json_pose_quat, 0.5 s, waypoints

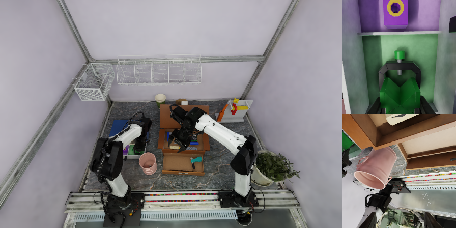R 213 38 200, -27 44 -85, -50 -82 -27, 55. L 288 257 57, 2 23 -97, 100 -3 1, 40. Camera -115 52 888, 63 0 -77, -1 -100 -1
{"right": {"position": [0.213, 0.038, 0.200], "rotation": [0.191, -0.936, 0.227, 0.191], "gripper": 0.055}, "left": {"position": [0.288, 0.257, 0.057], "rotation": [0.078, -0.712, -0.693, -0.088], "gripper": 0.040}}

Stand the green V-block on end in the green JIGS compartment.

{"right": {"position": [0.213, 0.038, 0.201], "rotation": [0.192, -0.935, 0.227, 0.190], "gripper": 0.054}, "left": {"position": [0.288, 0.258, 0.049], "rotation": [0.079, -0.711, -0.693, -0.089], "gripper": 0.000}}
